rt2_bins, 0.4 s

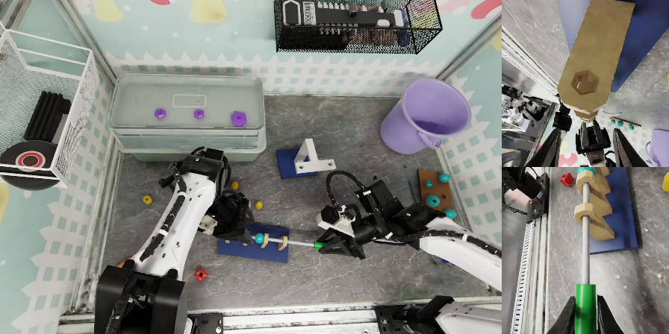R 188 -60 83, -23 74 -63, 87 -13 -47, 19. L 229 138 120, -33 -59 -74, 94 -17 -28, 47. Camera 127 179 750, 40 -8 -91, -4 -100 7

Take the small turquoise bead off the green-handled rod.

0 128 128 128 128 128 128 255 125 122 120 128 128 128 131
